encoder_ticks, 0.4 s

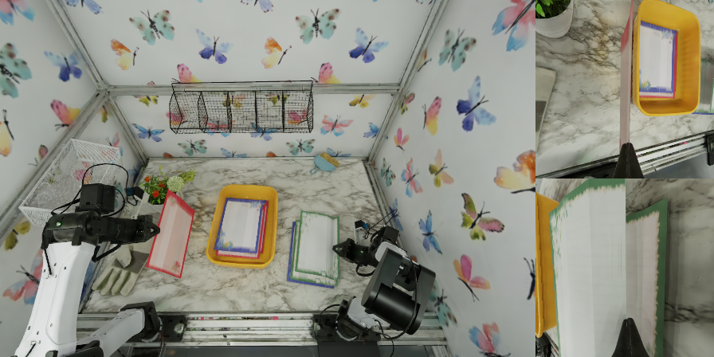R joints -32 83 31 -31 -47 -12, 242 -312 52, 48 57 -67, -10 -72 -68, 1. L joints 6 61 74 -79 23 0, 209 263 270, 42 -33 -85, -6 -94 34, 1. Camera -120 -65 901, 63 0 -77, -1 -100 -1
1680,2990,2401,1699,1518,1906,1,2118,2743,2895,1144,2304,2051,1

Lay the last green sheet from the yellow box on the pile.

1674,3017,2371,1733,1536,1894,0,2118,2743,2895,1144,2304,2051,0
